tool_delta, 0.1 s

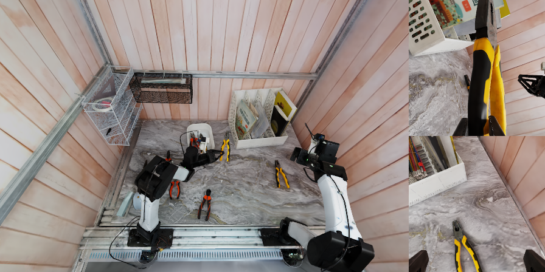R 487 667 427, 27 68 68, 93 0 -37, 89. L 101 753 493, 92 7 39, 22 -91 -35, 17. Camera 892, 1 78 63, 100 -1 0

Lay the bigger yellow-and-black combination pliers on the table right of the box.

R500500500500500500501 L447535528501505499483
